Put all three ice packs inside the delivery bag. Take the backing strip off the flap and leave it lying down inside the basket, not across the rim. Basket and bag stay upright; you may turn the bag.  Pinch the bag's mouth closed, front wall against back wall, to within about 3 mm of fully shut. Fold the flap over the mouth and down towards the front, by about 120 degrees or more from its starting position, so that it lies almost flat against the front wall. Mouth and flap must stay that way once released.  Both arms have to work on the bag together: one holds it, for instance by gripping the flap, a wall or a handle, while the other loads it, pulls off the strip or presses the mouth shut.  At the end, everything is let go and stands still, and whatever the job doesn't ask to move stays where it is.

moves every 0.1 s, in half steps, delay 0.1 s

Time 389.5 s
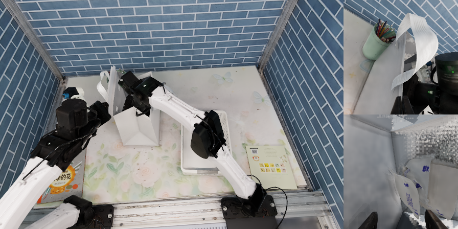C556 R457686374465591523592538490057 L441645355515542589579440515003

R525556485493492476500 L496506496
R521548487493494480500 L496506498
R517548487493494482500 L496506498
R517552485491496484500 L496506498
R517554485491496484500 L496506498
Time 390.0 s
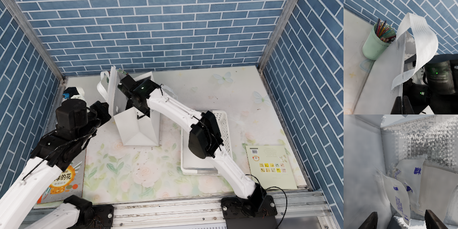C556 R458691374471593522595531494057 L441645355515542589579440515003

R515556485491496484500 L496506498
R517558485491498484500 L494506498
R517556485489498483500 L494506498
R515552485489500485500 L494506498
R513548485491500486500 L494506498
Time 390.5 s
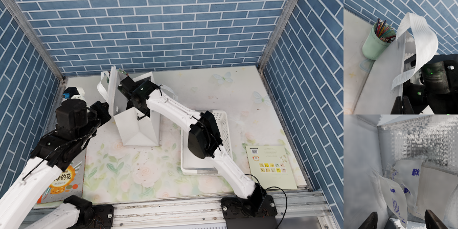C556 R459693374473594522596529495057 L442645355516542589579440514003

R513540485491500488500 L494506498
R513536487490500490500 L494506500
R513536487490500490500 L494506500
R511534486492500490500 L494506500
R507526488494500492500 L494506500
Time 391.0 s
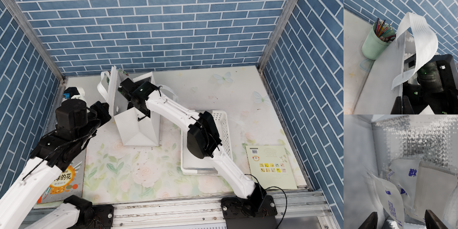C556 R460696373475595520596526495057 L442645355516542589579441514003

R504514492 L492506500
R500504494 L492506500498494500498
R496498496 L490506502498494500498
R496498496 L490506502498494500498
R499500478492500500500 L490506502498494500498
R504502460484500499500 L490506502498494500498
R507506446478498497500 L490504502498494500498
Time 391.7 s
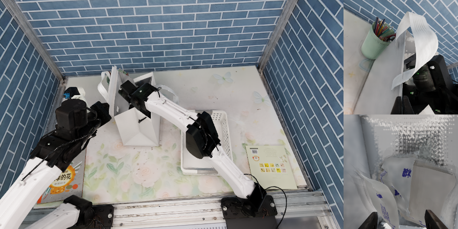C556 R461699372479596517597523494057 L442645355517543589580441513003

R509508438474498497500 L490506502498492500498
R509510436474496495500 L490504502498492500498
R509512432472494495500 L488506501498492500498
R505506436474494497500 L488506503498492500498
R503512436472492497500 L488506503498492500498
